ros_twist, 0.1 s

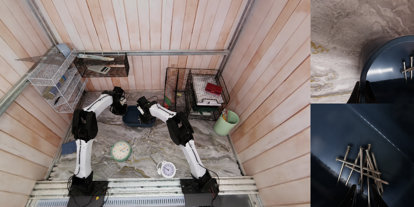R 426 2 28, 25 18 -95, 58 -82 0, 20. L 461 161 55, 12 -19 -98, -7 -98 18, 5. Camera -119 -63 882, 63 -1 -77, -2 -100 -1

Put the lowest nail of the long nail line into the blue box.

right_twist: {linear: {x: -0.027, y: -0.011, z: 0.136}, angular: {x: 0.00, y: 0.00, z: 0.00}}
right_gripper: {position: 0.020}
left_twist: {linear: {x: 0.000, y: 0.000, z: 0.000}, angular: {x: 0.00, y: 0.00, z: 0.00}}
left_gripper: {position: 0.000}
